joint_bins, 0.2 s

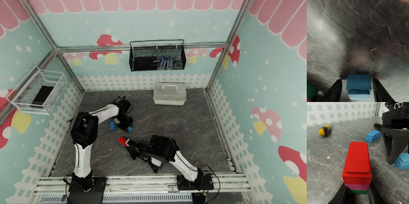R joints 64 132 35 83 6 2, 220 102 18, 52 82 -24, 84 -54 0, 31. L joints -24 125 89 -56 14 -83, 346 108 18, -12 -21 -97, 86 -51 0, 47. Camera -100 -79 898, 62 0 -79, -1 -100 -1

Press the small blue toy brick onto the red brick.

128 128 128 128 128 128 0 128 128 128 128 128 128 131
